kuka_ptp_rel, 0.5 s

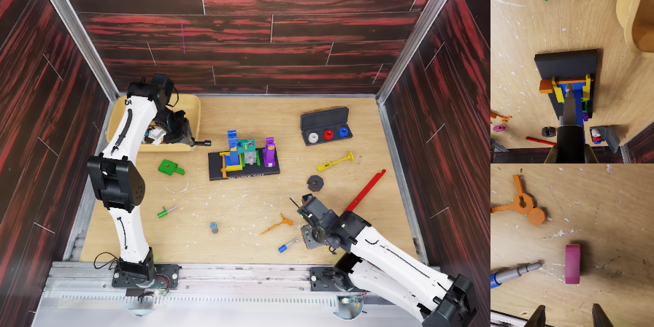R joints 44 48 32 -61 7 26, 122 -211 76, 25 8 -96, 31 -95 0, 36. L joints -9 117 116 -83 23 -102, 395 183 186, 3 -40 -92, 100 5 1, 19. Camera -137 -15 981, 49 2 -87, 2 -100 -1

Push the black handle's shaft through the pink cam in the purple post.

R: PTP_REL {A1 -0.38, A2 -0.24, A3 -0.13, A4 -0.08, A5 -0.21, A6 -0.42}
L: GRIP(0.0)
